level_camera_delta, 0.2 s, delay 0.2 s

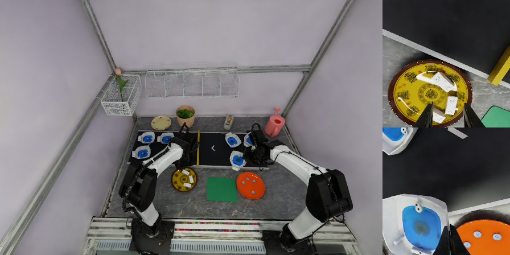R 288 797 431, -14 95 28, 88 25 -40, 2. L -58 802 403, 1 99 13, 93 -6 36, 34. Camera 894, -2 76 65, 100 3 0

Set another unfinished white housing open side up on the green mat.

R422487401506553500498 L533533451483519502501
